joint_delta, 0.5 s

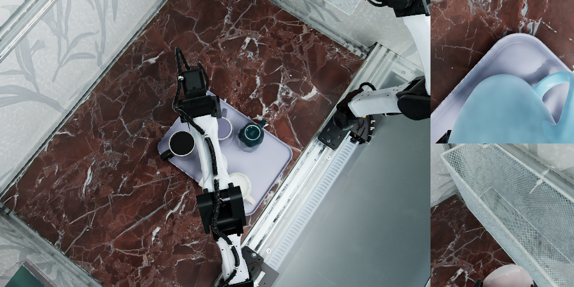R joints -14 72 106 -71 22 15, 269 -439 418, 61 -55 -57, -66 -75 2, 31. L joints -41 132 118 -57 2 4, 390 -48 81, 20 -23 -95, -73 -68 1, 75. Camera 167 168 1040, 12 -16 -98, -81 -58 -1

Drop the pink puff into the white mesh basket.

R490514505529478481493 L500491483521499497483
